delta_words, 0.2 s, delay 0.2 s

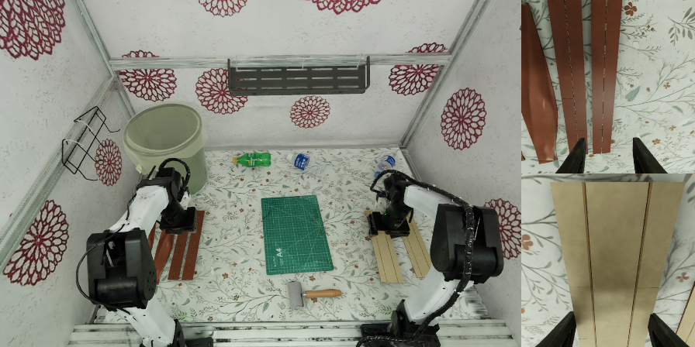R 396 840 427, 0 100 -1, 100 0 -6, 67. L -250 780 416, 11 99 5, 99 -11 2, 42. Camera 878, -1 77 64, 100 2 0

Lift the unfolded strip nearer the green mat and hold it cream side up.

R left 53 up 52 near 5 tipaway 1 ccw 1 tipleft 2 close 6 L right 23 up 39 near 6 tipaway 2 ccw 1 tipright 12 close 1
